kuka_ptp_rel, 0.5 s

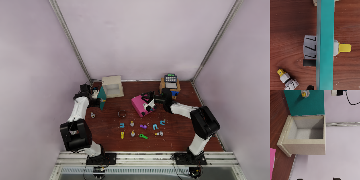R joints 27 103 58 33 -46 -94, 386 11 196, 31 94 -13, 12 10 99, 31. L joints 15 89 73 -50 9 18, 360 375 143, 43 -4 -90, -9 -100 1, 12. Camera -112 59 873, 64 1 -77, 0 -100 -2

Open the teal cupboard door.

R: GRIP(31.5)
L: PTP_REL {A1 8.74, A2 11.71, A3 14.17, A4 -9.16, A5 7.20, A6 19.16}
L: GRIP(11.8)
